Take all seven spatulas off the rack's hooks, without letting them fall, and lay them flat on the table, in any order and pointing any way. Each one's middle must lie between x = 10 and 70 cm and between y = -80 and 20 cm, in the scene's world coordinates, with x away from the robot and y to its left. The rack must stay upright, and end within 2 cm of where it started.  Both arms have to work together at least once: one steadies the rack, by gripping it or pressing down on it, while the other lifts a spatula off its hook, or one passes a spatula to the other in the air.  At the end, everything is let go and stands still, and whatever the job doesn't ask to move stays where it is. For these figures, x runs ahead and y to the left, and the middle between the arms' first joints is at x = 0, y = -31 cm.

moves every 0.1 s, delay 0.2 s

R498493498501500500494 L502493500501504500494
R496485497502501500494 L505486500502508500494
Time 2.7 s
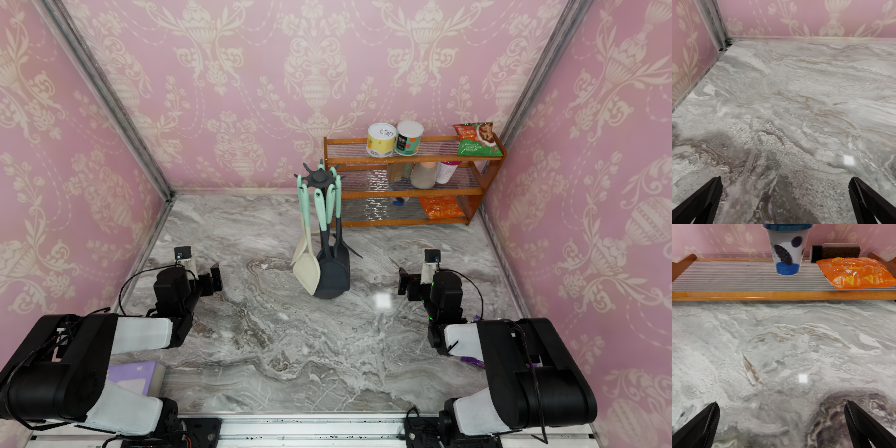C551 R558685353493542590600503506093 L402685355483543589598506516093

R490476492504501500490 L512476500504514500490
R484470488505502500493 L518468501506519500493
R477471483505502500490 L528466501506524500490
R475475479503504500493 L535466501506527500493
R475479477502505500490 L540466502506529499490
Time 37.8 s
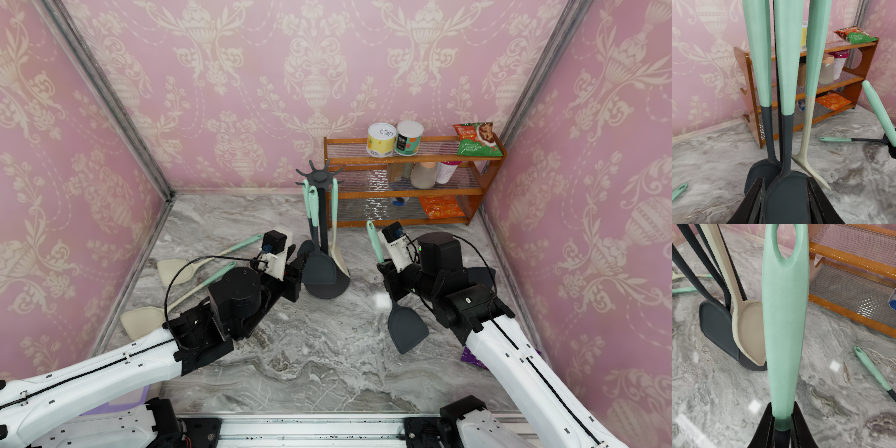C551 R526647334453561564583504556012 L481631334545517588589501454031

R499498502
R499499501
L500503499
L500503499
L500503499
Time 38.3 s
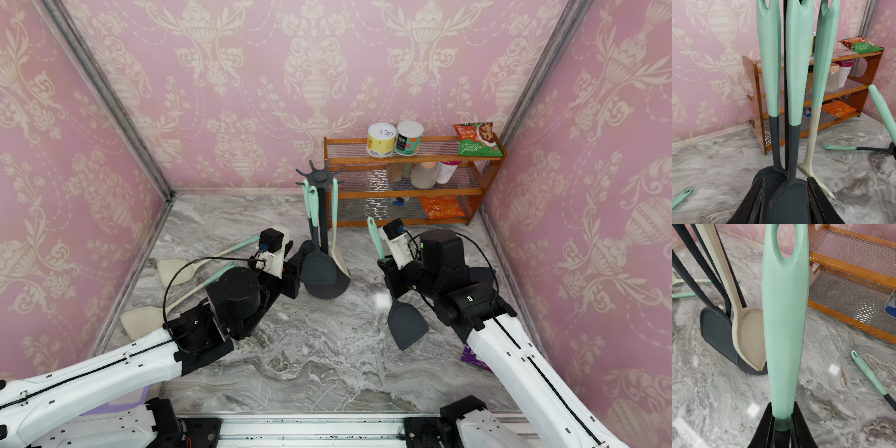C551 R526646335453559565583504556012 L480629334543514589590501457031

L500503499
L500503499
L500503499
L500503500
L500503500
R508513507495499496490 L500503500
R515524513489498492490 L500503500
R516528514488497491490 L500503500
R516531513486495489490 L500503500
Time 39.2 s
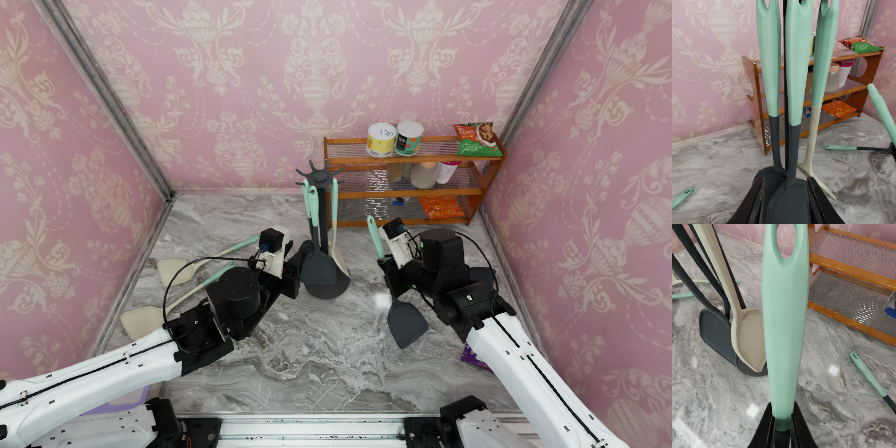C551 R527647337454560565583503556012 L480629334543514589590501457031

R515532509485493488490 L500503500
R513528508486493490490 L500503500
R515532508485493489490 L500503500
R515535507483492488490
R513531506484493490490
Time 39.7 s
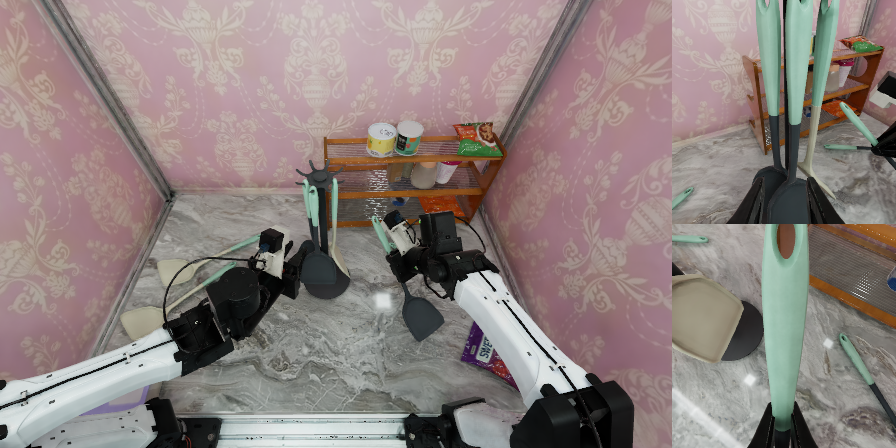C551 R534658345462576553582501557012 L480629334543514589590501457031

R515535505483493489490
R517537504482494487490
R517533503484495488490
R518537503483495487490
R519539501482495486490
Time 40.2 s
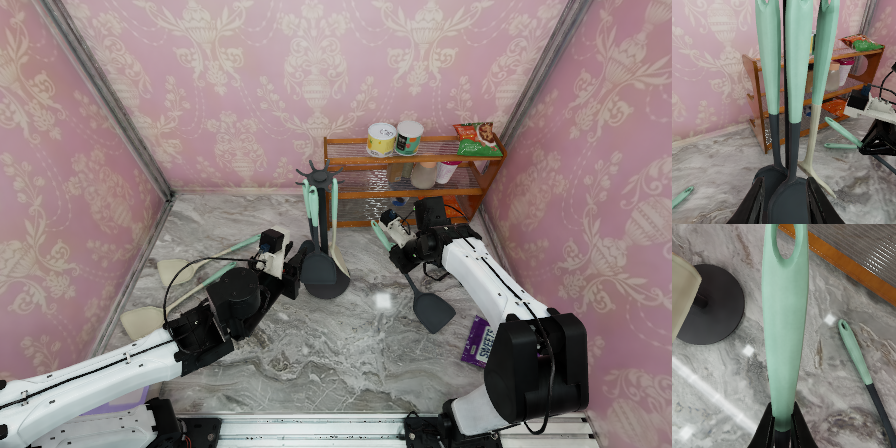C551 R539669353469587538579501562012 L480629334543514589590501457031

R518535501483495487490
R518539499482495486490
R519541497480495485490
R517536496482496486490
R515537491482496486490
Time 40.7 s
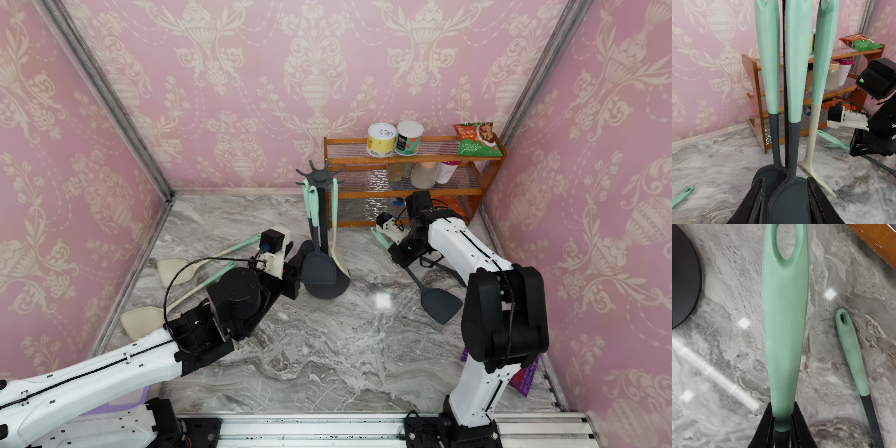C551 R543682360481595523576500565012 L480629334543514589590501457031

R513535485482496486490
R511530485483496488490
R509527484484496490490
R506520483486496492490
R504514481488497493490
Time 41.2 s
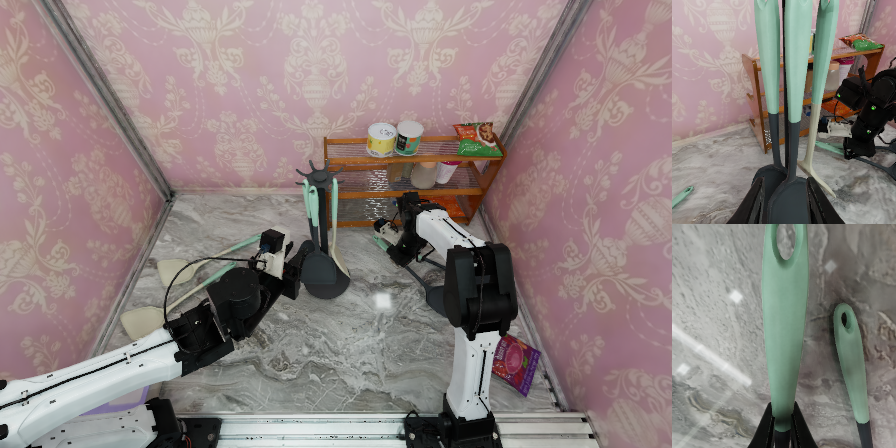C551 R548694364494599511574497567012 L480629334543514589590501457031

R502509481489497495516
R501506481490497496516
R500502481491497498514
R500500481492497499500
R500487481496497503500
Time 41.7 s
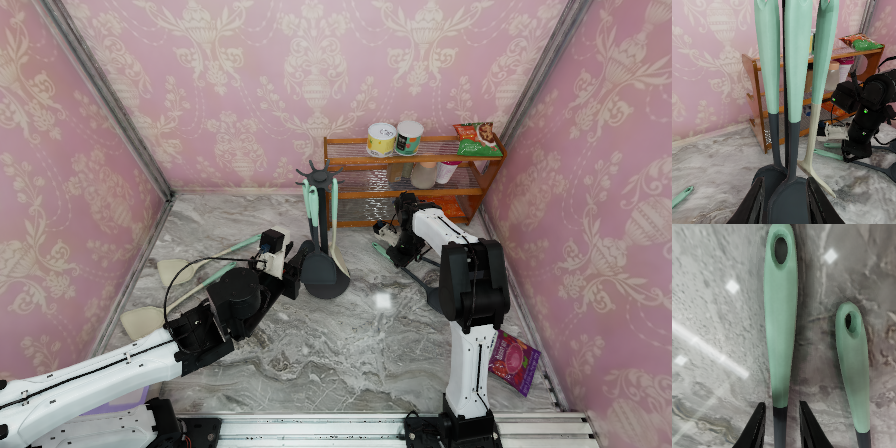C551 R549696365498600508574496567026 L480629334543514589590501457031

R499474481500497507500
R497465480505496512500
R494460482508494515500
R491463483510493518500
R486468483511491519500
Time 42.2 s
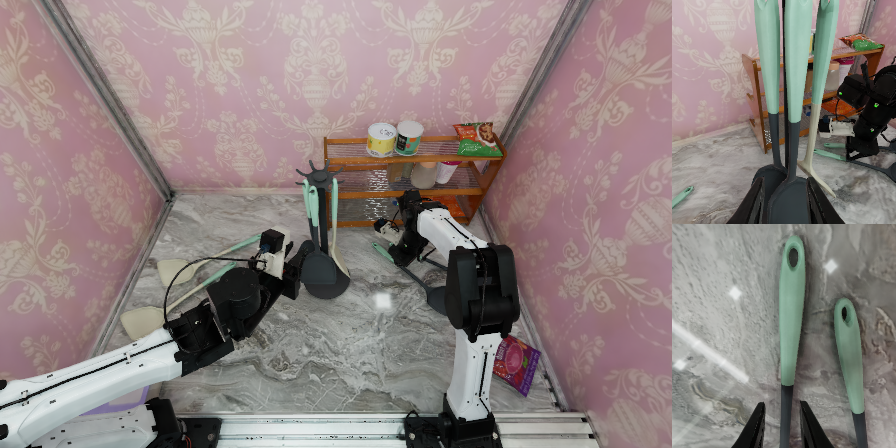C551 R548689363492599513572497569026 L480629334543514589590501457031

R480472480511490520500
R477471481512489521500
R475468483513489522500 L499499499500499500500
R474467483513489522500 L500498498501499499500
R473467482512489523500 L501496498502498499500
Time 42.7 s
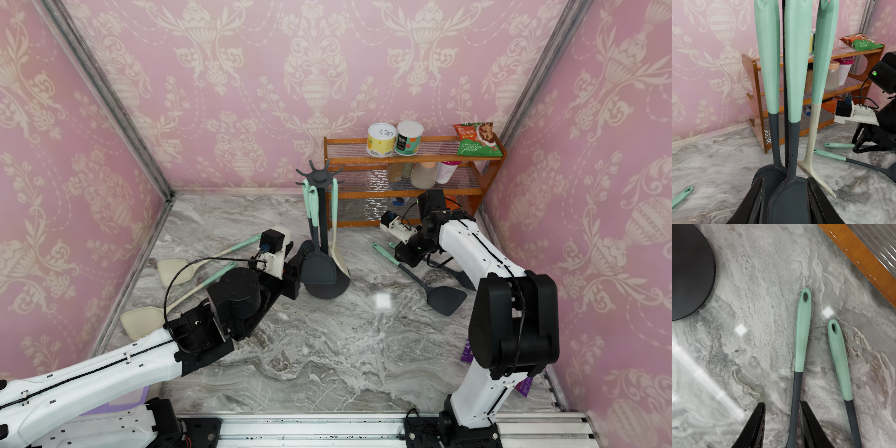C551 R544676359469590531567498574026 L480629334543514589590501457031

R472467482512489523500 L503494498502497499500
R471466481512489523505 L504491500503496498500
R471465481512489524505 L504487502504496497500
R470463481511489525500 L505482503505495496500
R470461482510489525500 L505477503507495495500
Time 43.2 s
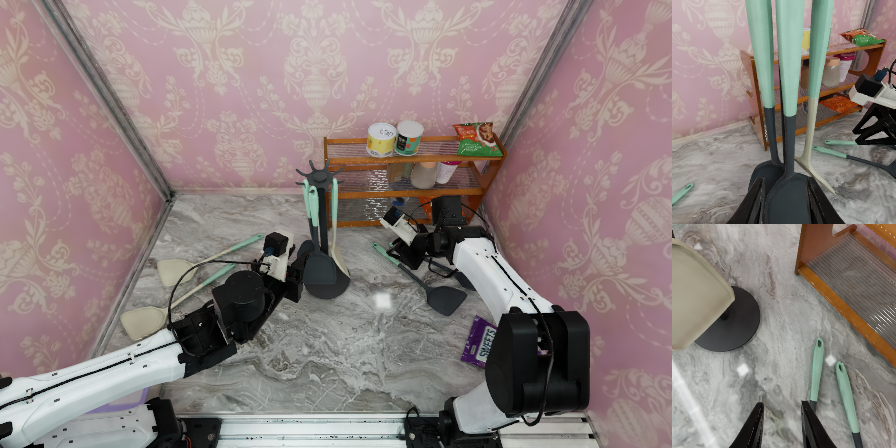C551 R536663355445572543559497581030 L481631334541516590591503458031

R470460482509489525500 L506474504507495494500
R470459481509488526500 L506472504508495494500
R477471484505491519500 L504472503507496494500
R478470485504491519500 L504473502507496495500
R475468485504490520500 L504473503507496495500
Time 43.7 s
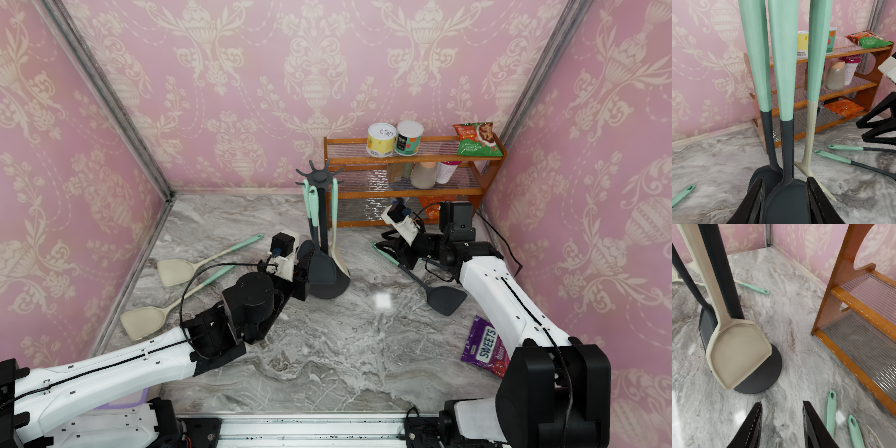C551 R527648352424546546551497586031 L483631335538513592592504462031

R477475484502491517500 L504475502506496495500
R475471484503490517500 L504476502506497495500
R476470487503490517500 L504476502506497495500
R477471487503490516500 L504476502506497495500
R479474489502491514500 L504477502505497496500
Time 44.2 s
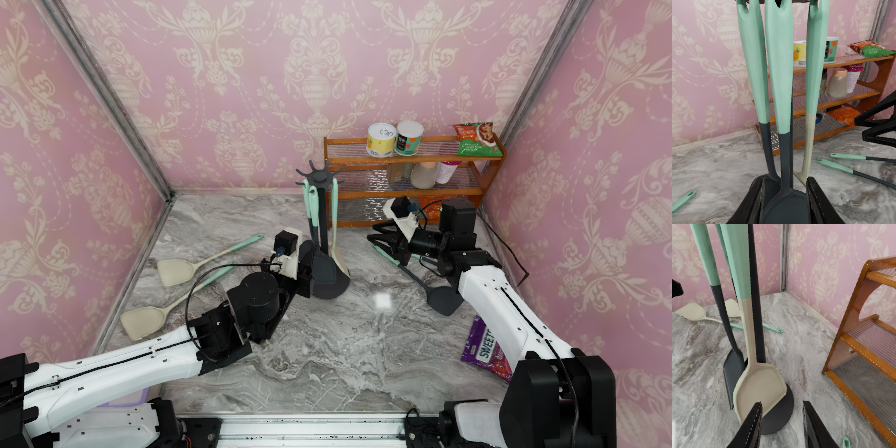C551 R519636350413524543544498590031 L485628336535509593594504465031

R482479491501492512500 L503478502505497496500
R485484493499493510500 L502479502505497496500
R487491494498494508500 L502481502505498496500
R489497496496495506500 L502482501504498496500
R489502497495496505500 L502482501504498496500
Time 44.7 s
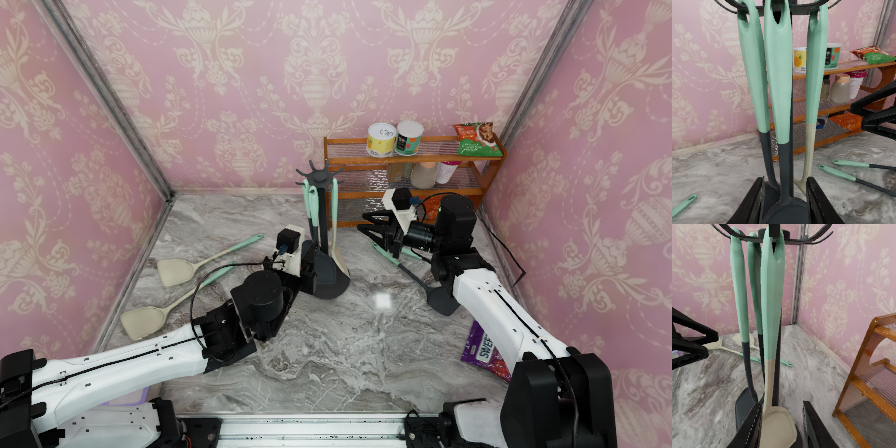C551 R514626349408508537537496593031 L486627336533507594594504467031

R490505498494496505500 L502481501504498496500
R490505498495496504500 L503481501504499496500
R491506498494496504500 L502483500504499496500
R493508498494497503500 L501490500502499498500
R494510498494498501500 L501496500
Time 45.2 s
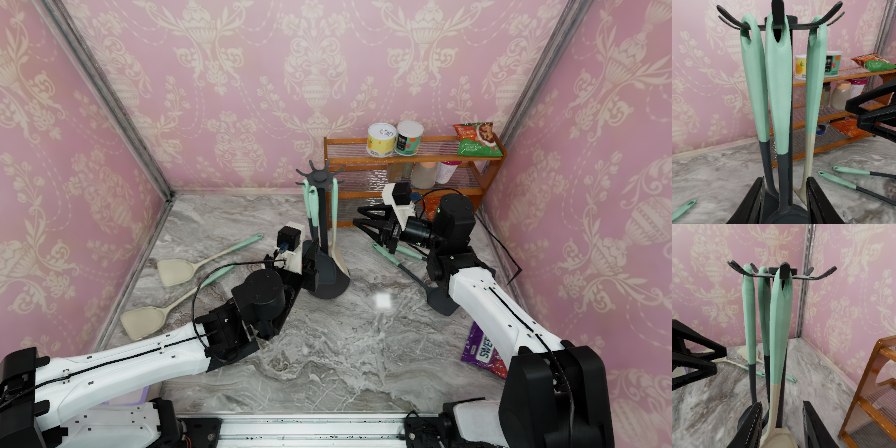C551 R511621348406501534534496594031 L486624337532504595595502468031

R495513498494498500500 L501497500
R496514498493498500500 L501498500
R496515499493499500500
R496515499493499500500
R497514500493499499500
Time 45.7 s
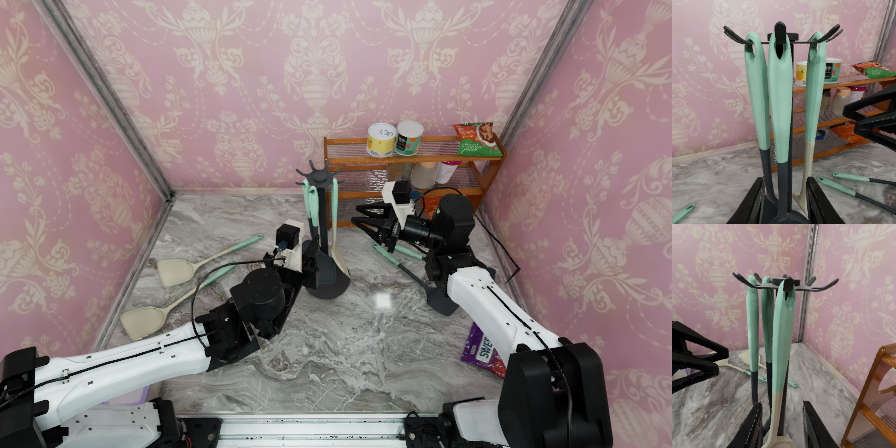C551 R510620348406499533533496594031 L486622337531502595595502469031

R498509500495499499500
R500505500497500500500
R500502500
hold
hold
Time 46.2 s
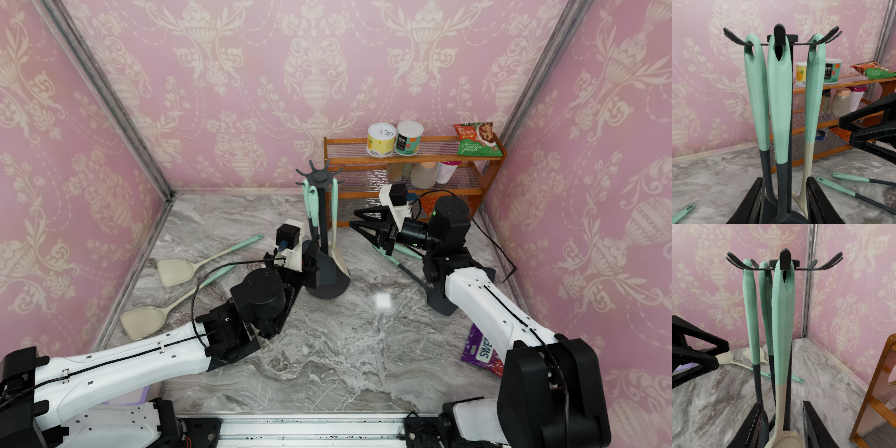C551 R510623348405501532532501595031 L487622337531502595595502469031

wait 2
R493503501 L501503506500501500500
R486505503499500500500 L501506513501502501500
R480507505498501501500 L502507518
R480505508498502501500 L502505521501503500500
R483500510500503501500 L503500520501503499500
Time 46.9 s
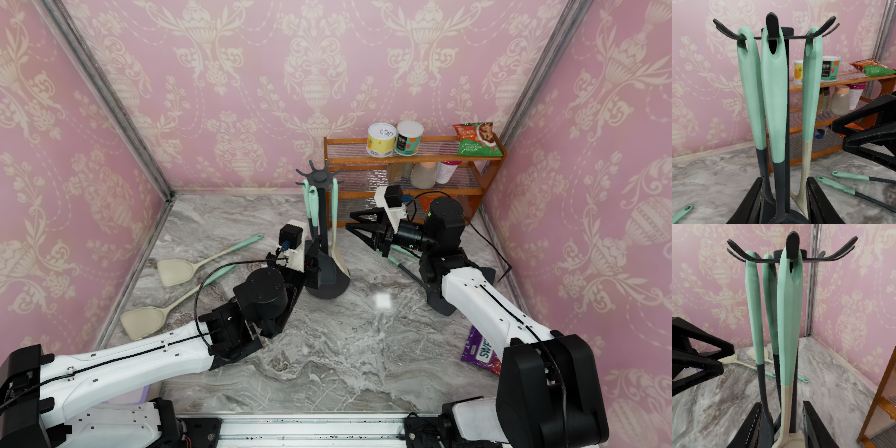C551 R505626347404502529529505596031 L487624339532503595595503468031

R486496511501504501500 L505495518502503498500
R487491512503504501500 L505493517502502498500
R488487512504504501500 L505495516502502498500
R490485511505503501500 L503496514
R492486510505503501500 L502497512
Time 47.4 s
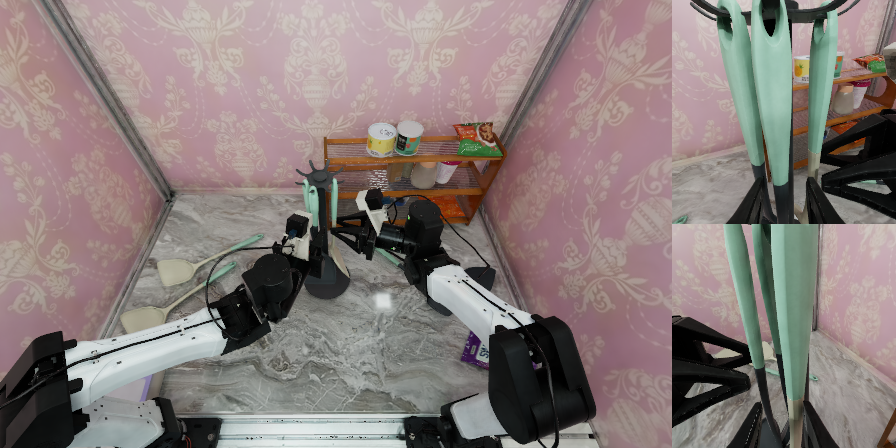C551 R499630349404504529529509595031 L489625345533504594594504467031

R497487509505503501481 L501496508501501498481
R498487506504502501481 L501496504501502499481
R502487504504502501476 L500497500501501499476
R506487502505502502486 L498498499501501499486
R509486501505501501488 L497496497501501499488
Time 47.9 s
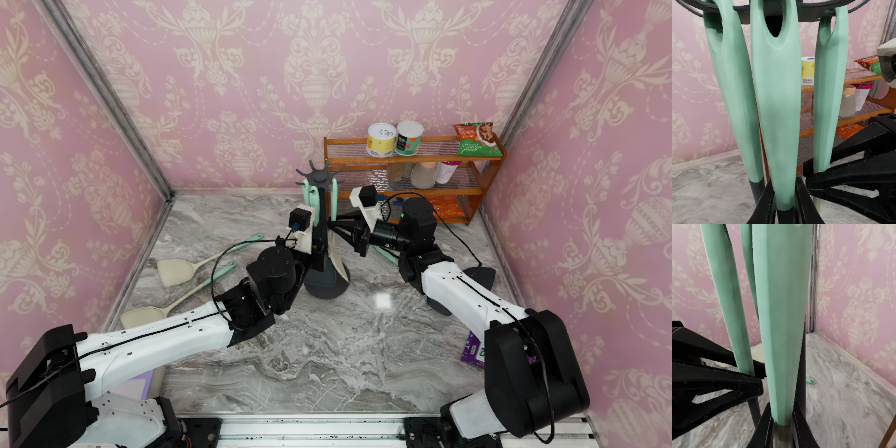C551 R496629351405504531531509595013 L490625348533503594594504467013

R513484499504501501488 L495494496501500499488
R516483497505501501488 L493493492501500499488
R519481496505501501490 L491491489
R520479495505502501490 L490489486
R518478493505501501490 L490487485
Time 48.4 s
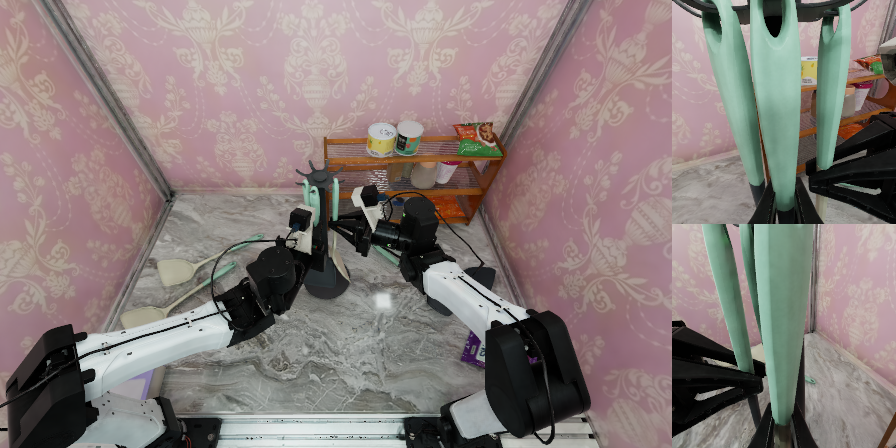C551 R498629351405504531531509595012 L490625348533503594594504467013

R516476493505501501490 L489486486
R514475493504500501490 L489487488
R516474492504500501490 L488485485
R519472492505500501490 L487483483
R522473492504502498490 L486483477
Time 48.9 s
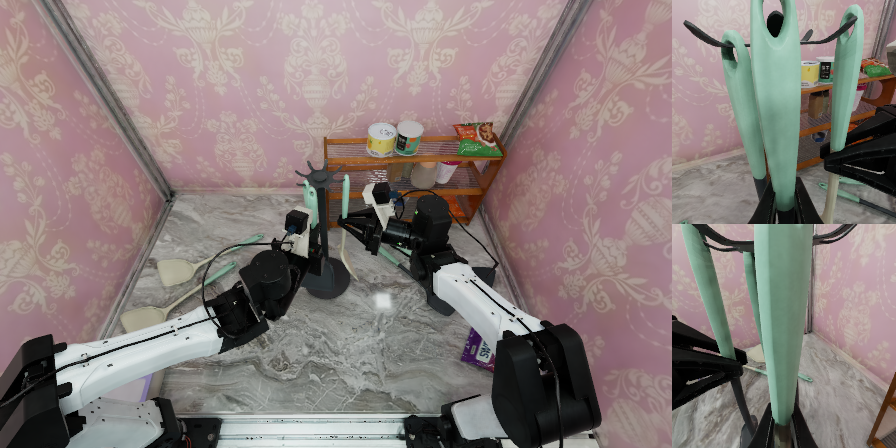C551 R503626349405504531532509594012 L489622344534504594594504466013

R522476491504504494490 L484486472
R523482489503505489490 L479496469496500501490
R525487489502506486490 L475506468490500503490
R529499489499509482490 L468519473484500505490
R530509489497511480490 L464530477480500507490
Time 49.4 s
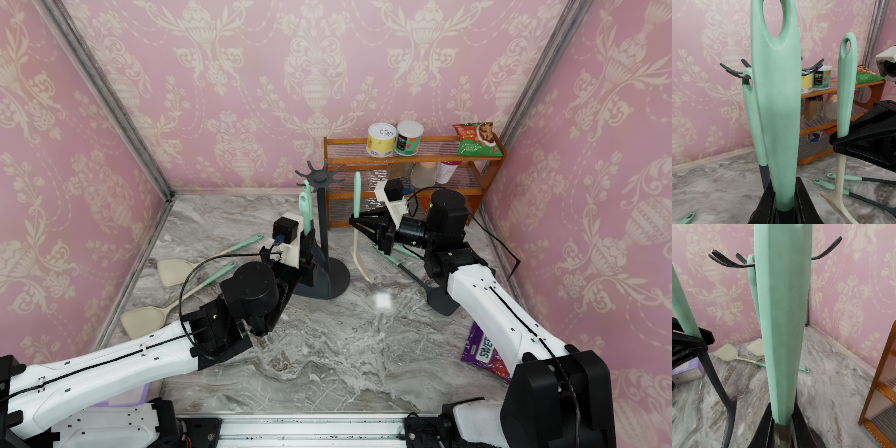C551 R509623347407510534535510593012 L486616334536503593593504464013

R524510491497509483490 L471531486483499506490
R522512491497508484490 L471537493482500507490
R521513492497508483490 L471541497481501507490
R521509493499508484490 L469538499482501506490
R521509493499509484490 L468537500481501505490
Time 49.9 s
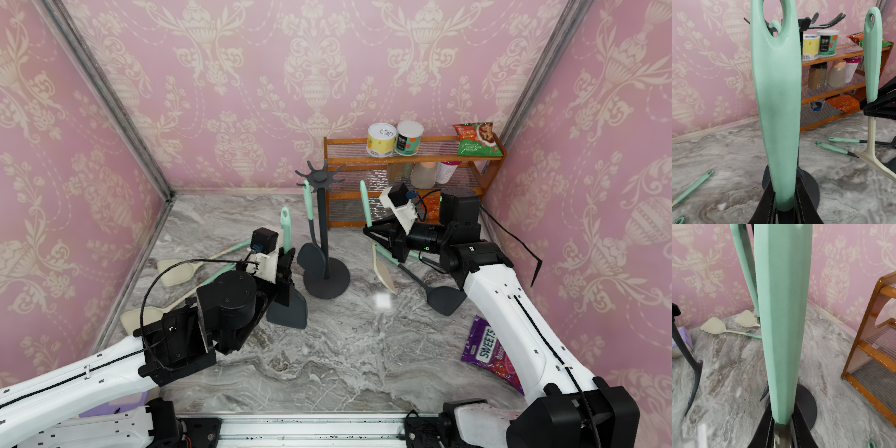C551 R517629344414531540545511589012 L476622327535523591593505463013

R521509493499509484490 L469540501480503505490
R519507494500509485490 L472539501481503505490
R518509495499509485490 L473539502481503505490
R518511495498509484490 L475539501480504505490
R515510495498508485490 L477535502482504505490
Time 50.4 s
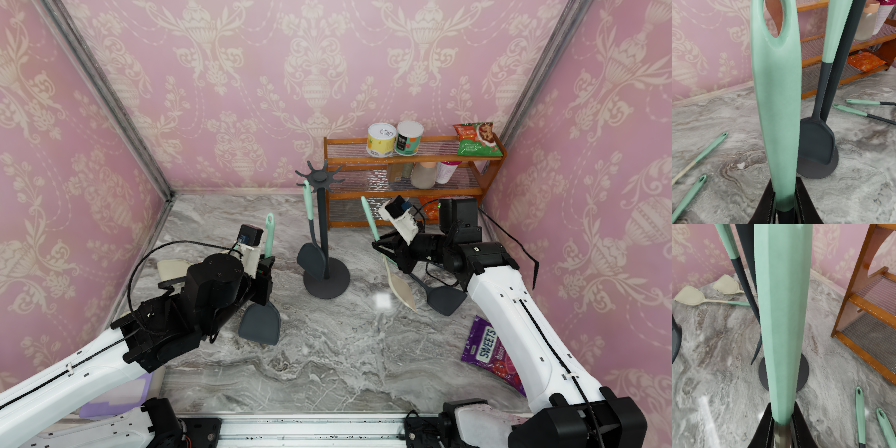C551 R523638341426551544556510582012 L464634330531545583593505463013

R514512494497508485490 L477537504481505506490
R514514494496509485490 L478537506481506506490
R514513495496508487490 L480531506483505505490
R514517495494509487490 L481529506484506505490
R515521495493511487490 L482528507483506505490
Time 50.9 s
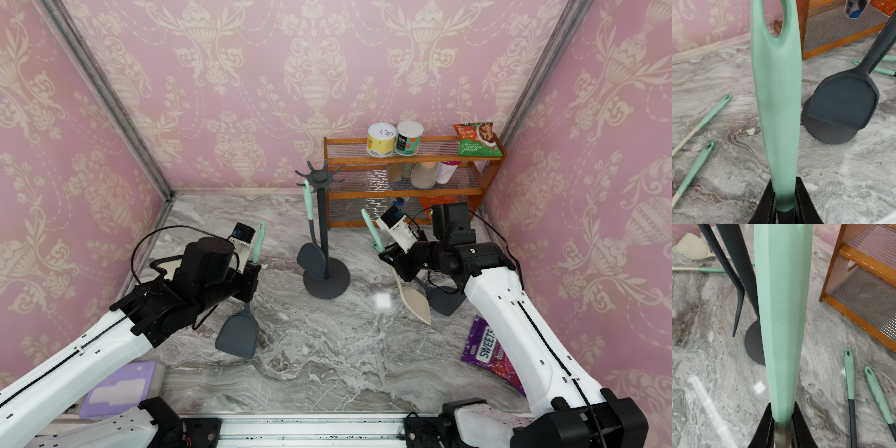C551 R527647340441567545565506576012 L453649334527567570592503462013

R513522495492510488490 L482525507485505505490
R514526494491511488490 L480528508484505506490
R515528495489512488490 L479530507483506506490
R514526495490511489490 L480528507484505505490
R513527495490511489490 L480529506484504506490
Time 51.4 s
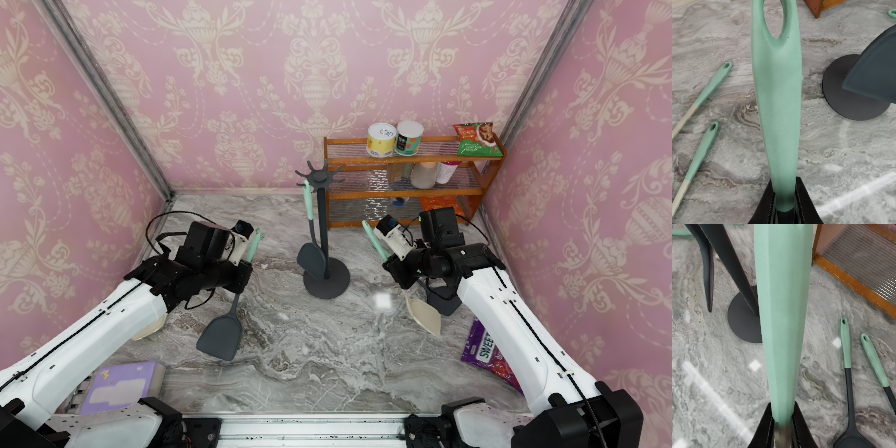C551 R531655337456579543573504568012 L445660339522582553591502458013

R513525495490511490490 L483527503485504505490
R512523495491510490490 L483524504486504505490
R511518497493509492490 L485520501488503504490
R510516496494508493490 L490512497491502502490
R509514496494507494490 L495505494494502500490
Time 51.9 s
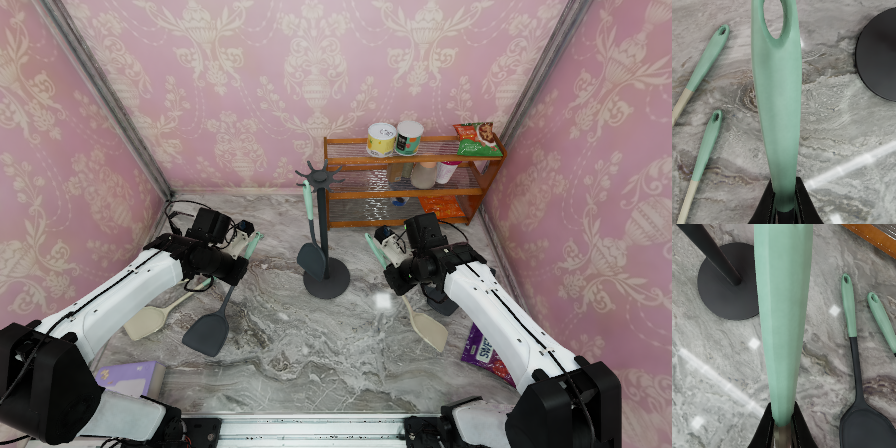C551 R534666336471589535581503559012 L438671344516592537589502455013

R508513496494506495490 L497501493496501499490
R508511497495505495490 L496500494497500499490
R507509497496505496490 L496501494497499499490
R506508496496504496490 L496501495497499499490
R506509496496504496490 L497501496
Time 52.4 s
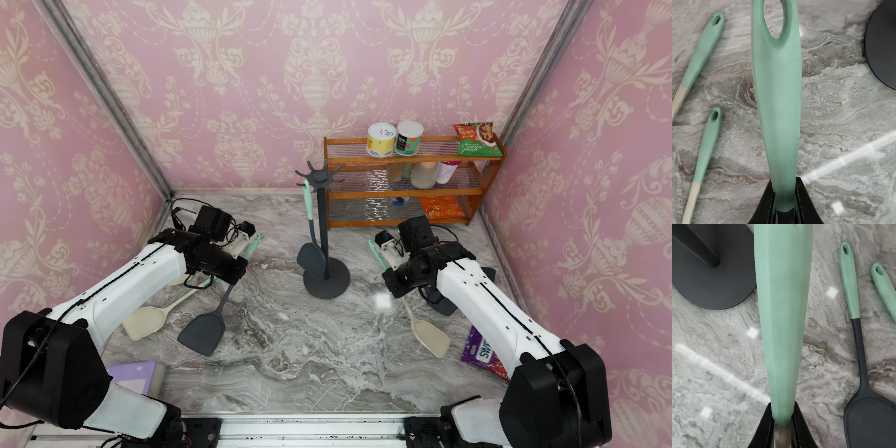C551 R536671335479593530585502553012 L437673345515593532588502453013

R506509496496504496490 L498500497
R505506496497503497490 L500500498
R504503497498502498490
R503501497
R503500497
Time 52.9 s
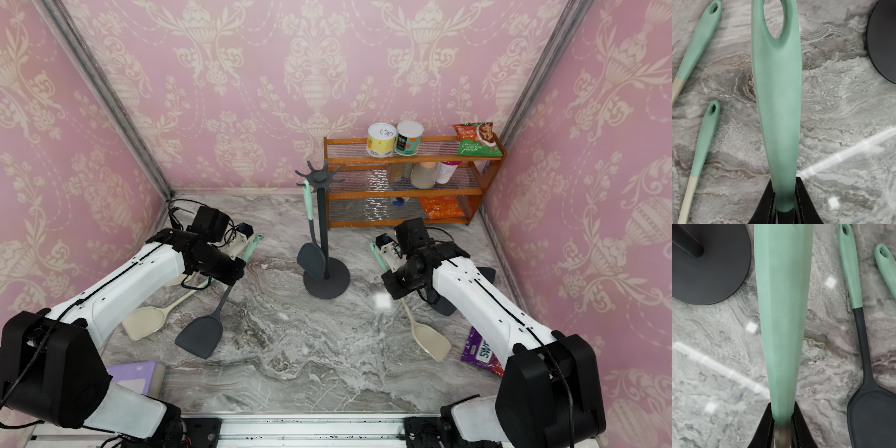C551 R537675335483595528587502549012 L436674343516594530588500453013

R503500497
R503500497
R503500498
R502500498
hold
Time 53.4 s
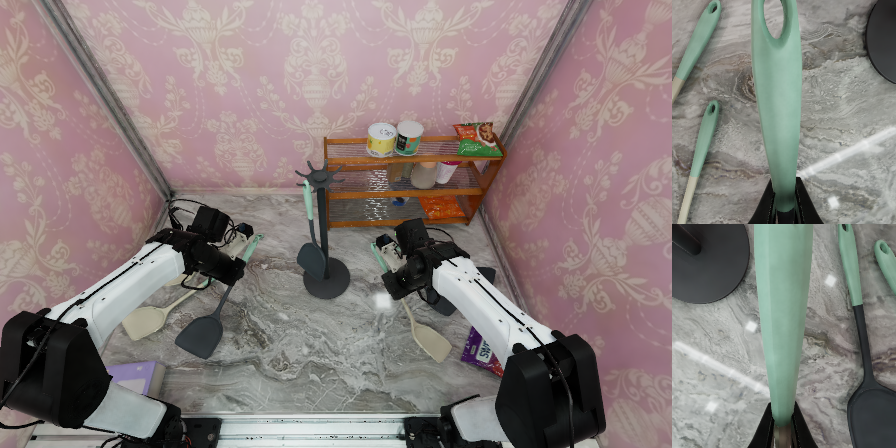C551 R537675334483595527588501548012 L436674343516594530588500453013

hold
hold
hold
R503511499496503497490 L493511505495501503490
R506523497491507495490 L486523511489501506490
R506528496489509494490 L482530512487501507490
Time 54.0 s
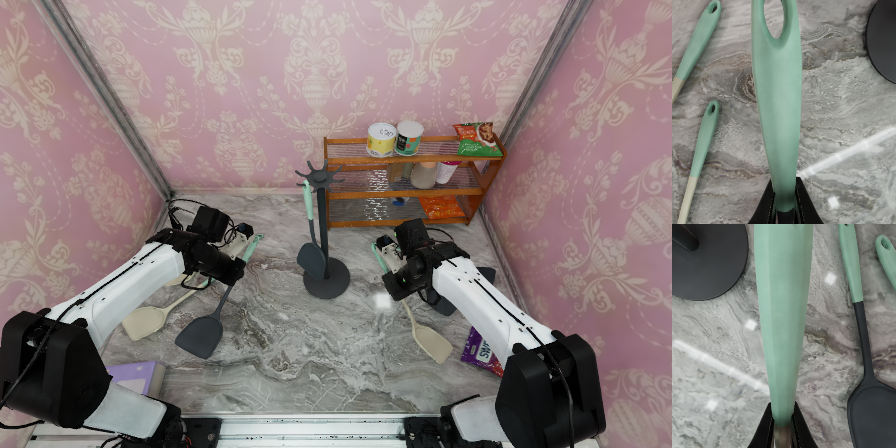C551 R537675334484595526588501548012 L436674343516594530588500453013

R507534495487511494490 L479540509483502509490
R507534495487512494490 L479542504481503510490
R507531495489511494490 L482537504483503510490
R506530496489511495490 L484537501484503510490
R505528497490511495490 L485536495483503510490
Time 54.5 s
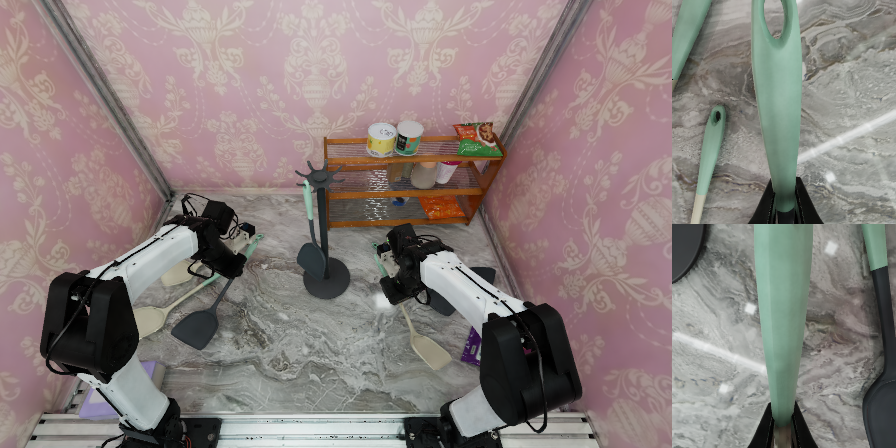C551 R540686332493599513592502538012 L431684350509598515588499452013

R503525498491510496490 L487532494485503509490
R502521500493508497490 L488529493486502508490
R501512503497506498490 L489521490489502507490
R500506505498504499490 L490515490491501506490
R499503504499503500516 L491510490492501505516
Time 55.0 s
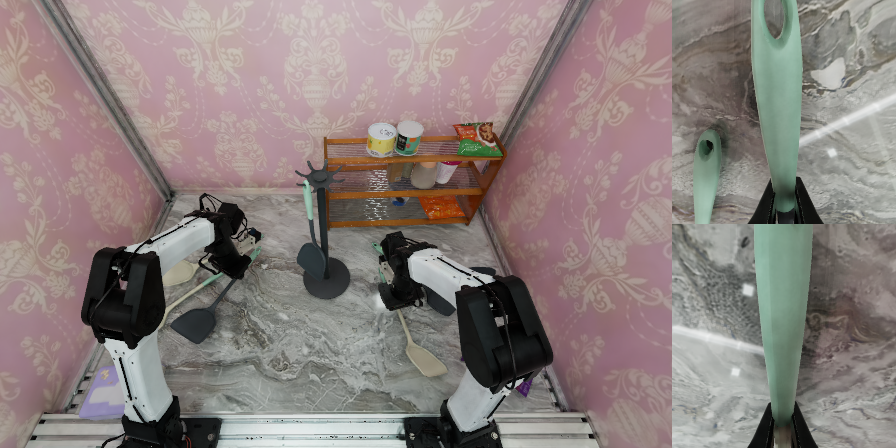C551 R541697330499600501596500528012 L428695353502600502587499450013

R499502503499502500516 L493508490493501504516
R498497504501502501514 L493504490495500502514
R498492504503501501500 L494502489496500501500
R498479504508501503500 L494489490501500499500
R498466505513501504500 L495475490505500496500
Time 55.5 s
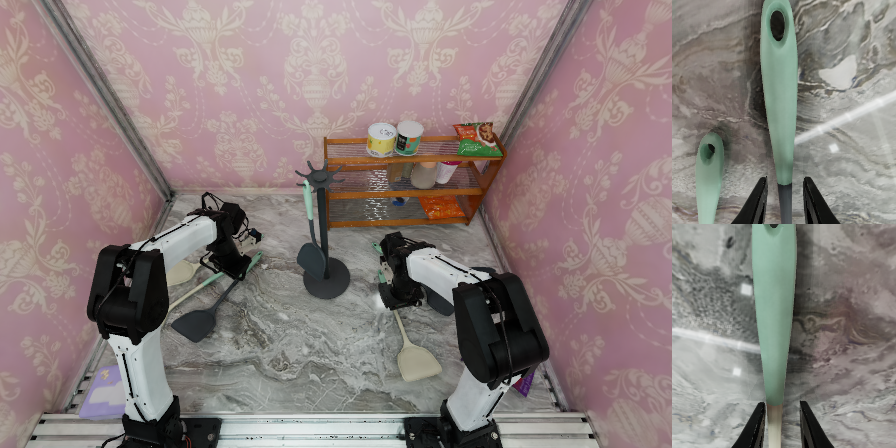C551 R542698331501600500597499525026 L428696353500600500586500449027

R495456504518498506500 L501464489511503492500
R492456504521496506500 L507458491516505489500
R487460503521494507500 L516460490518507487500
R483462504522493507500 L523465490518508487500
R480462507524492508500 L528468490518509486500
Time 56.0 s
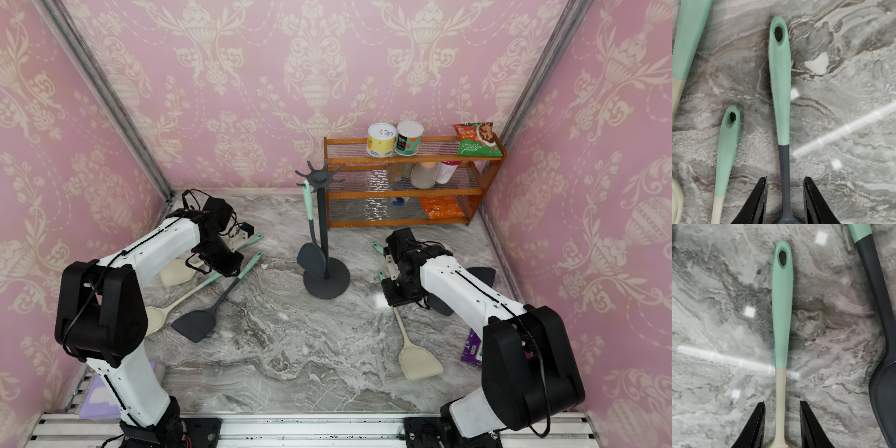C551 R540685331495598518597500526027 L428684351507599513586501448027

R477460508525492508500 L532469491519509485500
R475459510525492509500 L536469491519510484500
R474459511526492509500 L539468492520510483500
R474458512526492510500 L539467493520509482500
R474457511527493511500 L540467493520509481500
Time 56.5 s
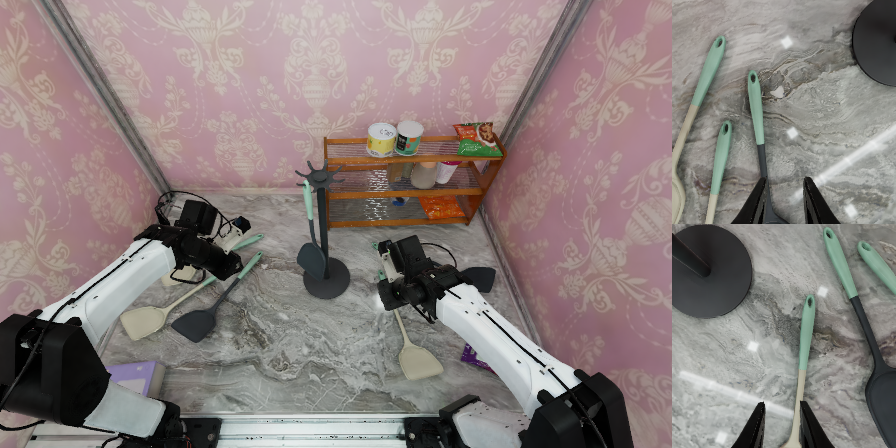C551 R533671330482589543593501536027 L436669347525590536581501441027

R474455513527493512505 L540466494520509481500
R473453513527493512505 L540465495520508480500
R473451514527493513500 L540463496519508479505
R472450513528493514500 L539461497519508479505
R473448513528493514500 L539460498519508478500
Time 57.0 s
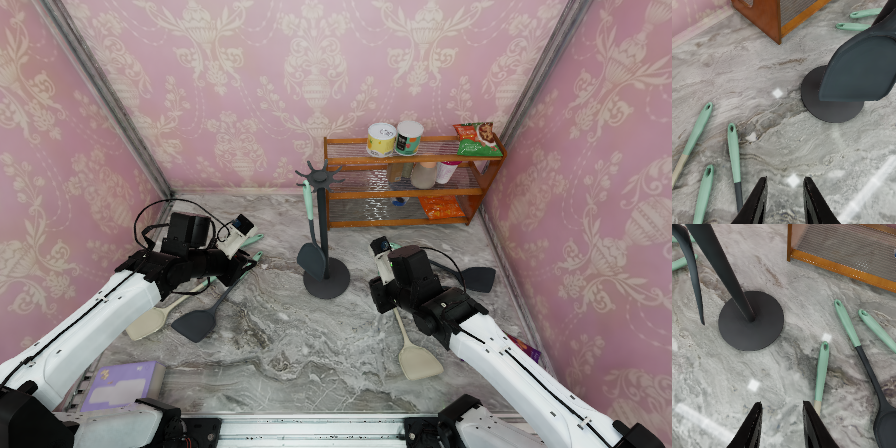C551 R523659330467571562589502545031 L449655343547571553574501433028

R472446513529493515500 L539459498519508478500
R473442515529493516500 L538458498519508477500
R473441514529493517500 L537455499520508477500
R474438515529492518500 L536452501520508476500
R473437514529491519500 L535450503520508476500
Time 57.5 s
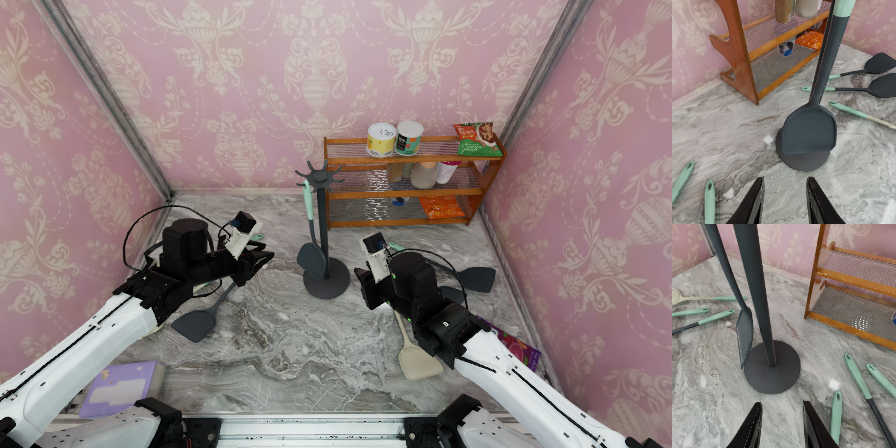C551 R514646333452547575585502553031 L462642342566545560568499426032

R474437516529490519500 L534449506520509475500
R474440517529490519500 L533452509519509475500
R481452512523493515500 L524469507513507482500
R489462506517495510500 L515482502508504489500
R496469501513497507500 L507489498505502493500
